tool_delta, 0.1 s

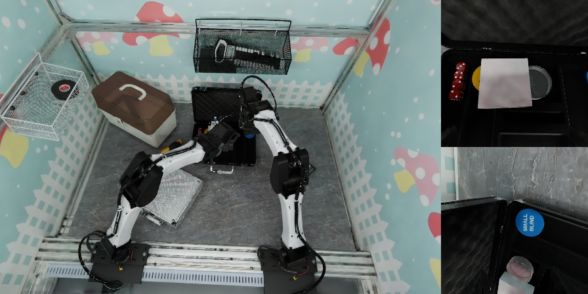R 138 814 619, 6 90 43, 16 42 -89, 57. L -2 851 572, 6 70 71, 100 -4 -4, 97. Camera 945, 1 85 53, 100 -2 0

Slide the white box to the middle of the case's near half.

R499516522489491515499 L501493508505499499501
